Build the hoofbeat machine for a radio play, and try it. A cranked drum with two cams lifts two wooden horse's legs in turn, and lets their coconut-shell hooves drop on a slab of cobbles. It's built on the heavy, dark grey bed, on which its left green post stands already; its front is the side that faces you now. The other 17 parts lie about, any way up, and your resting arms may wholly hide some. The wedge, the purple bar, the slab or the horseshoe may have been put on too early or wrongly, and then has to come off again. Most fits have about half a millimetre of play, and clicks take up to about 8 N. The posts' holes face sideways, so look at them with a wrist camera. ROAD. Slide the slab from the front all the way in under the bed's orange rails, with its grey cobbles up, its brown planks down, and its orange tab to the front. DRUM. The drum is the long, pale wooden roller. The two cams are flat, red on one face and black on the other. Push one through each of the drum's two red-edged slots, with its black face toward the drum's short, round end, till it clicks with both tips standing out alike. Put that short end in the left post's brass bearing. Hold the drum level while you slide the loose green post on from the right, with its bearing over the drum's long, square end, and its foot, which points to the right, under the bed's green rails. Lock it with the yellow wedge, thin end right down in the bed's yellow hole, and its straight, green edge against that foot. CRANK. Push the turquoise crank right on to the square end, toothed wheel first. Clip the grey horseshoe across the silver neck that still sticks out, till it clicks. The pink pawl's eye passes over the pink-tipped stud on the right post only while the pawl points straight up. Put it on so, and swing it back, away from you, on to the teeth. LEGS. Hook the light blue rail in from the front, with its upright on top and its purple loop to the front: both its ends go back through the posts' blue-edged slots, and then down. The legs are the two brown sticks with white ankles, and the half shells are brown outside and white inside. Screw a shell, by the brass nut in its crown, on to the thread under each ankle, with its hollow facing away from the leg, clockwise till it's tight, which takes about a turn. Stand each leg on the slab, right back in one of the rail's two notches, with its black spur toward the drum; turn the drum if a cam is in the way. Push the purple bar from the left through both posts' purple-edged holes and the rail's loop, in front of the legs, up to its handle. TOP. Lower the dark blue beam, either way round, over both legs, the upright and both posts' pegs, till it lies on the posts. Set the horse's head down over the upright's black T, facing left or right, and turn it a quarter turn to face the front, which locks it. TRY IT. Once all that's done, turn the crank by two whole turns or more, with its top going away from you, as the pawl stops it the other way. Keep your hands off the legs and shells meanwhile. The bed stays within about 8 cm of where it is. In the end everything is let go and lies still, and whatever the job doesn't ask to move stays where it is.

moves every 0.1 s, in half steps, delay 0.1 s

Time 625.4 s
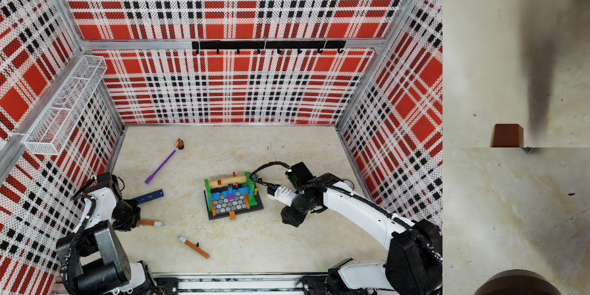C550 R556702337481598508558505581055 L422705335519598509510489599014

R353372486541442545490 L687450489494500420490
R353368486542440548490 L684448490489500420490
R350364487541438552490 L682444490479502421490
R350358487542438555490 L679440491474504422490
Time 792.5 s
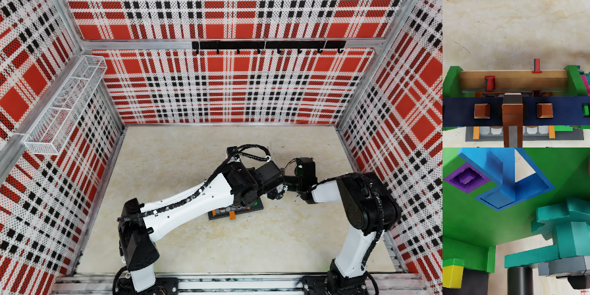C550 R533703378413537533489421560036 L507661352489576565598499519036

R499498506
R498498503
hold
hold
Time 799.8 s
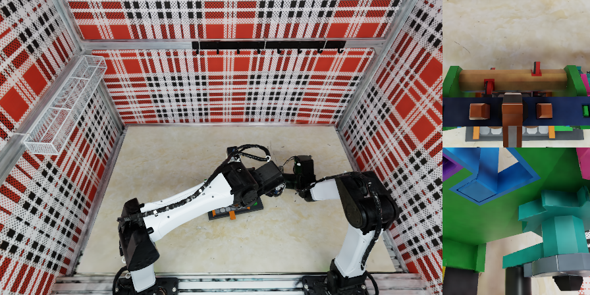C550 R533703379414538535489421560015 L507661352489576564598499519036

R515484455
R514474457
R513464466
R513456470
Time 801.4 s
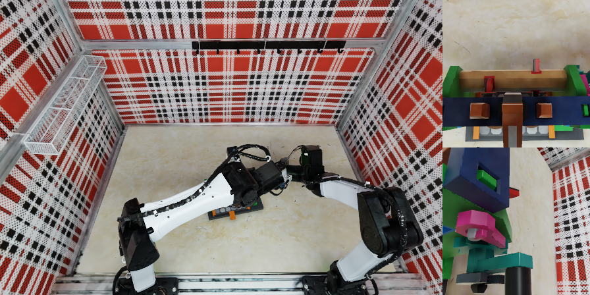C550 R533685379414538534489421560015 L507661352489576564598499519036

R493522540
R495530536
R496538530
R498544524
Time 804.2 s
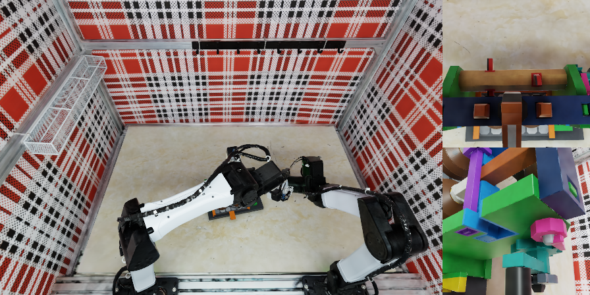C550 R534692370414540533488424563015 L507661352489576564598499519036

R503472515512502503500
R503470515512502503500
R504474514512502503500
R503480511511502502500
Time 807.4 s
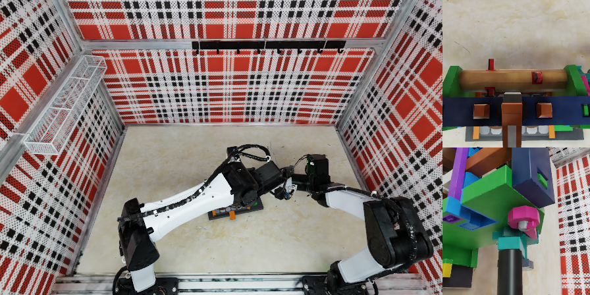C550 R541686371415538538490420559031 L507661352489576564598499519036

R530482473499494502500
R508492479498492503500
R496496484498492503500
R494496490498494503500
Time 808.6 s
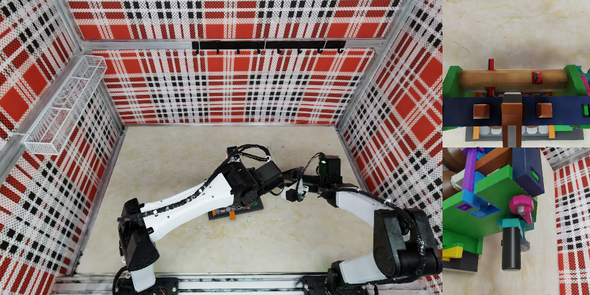C550 R545684368414537535490420560031 L507661352489576564598499519036

hold
R501498503
R501498503
hold
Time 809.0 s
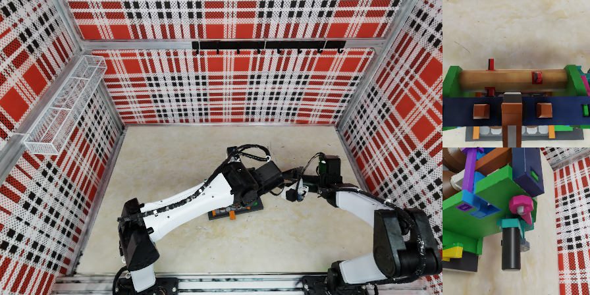C550 R545684368414537535490420559031 L507661352489576564598499519036

hold
hold
hold
hold
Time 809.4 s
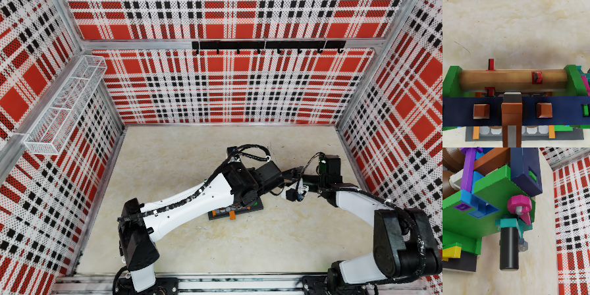C550 R544684368414537535490420559031 L507661352489576564598499519036

hold
hold
hold
hold
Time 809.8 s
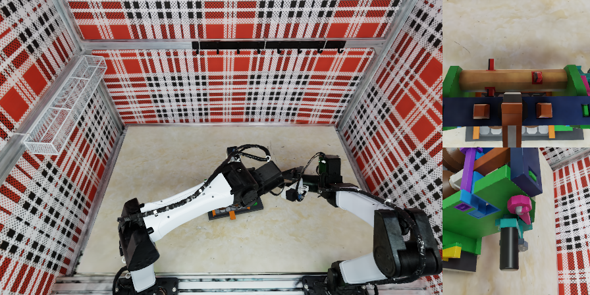C550 R544684368414537535490420559031 L507661352489576564598499519036

done
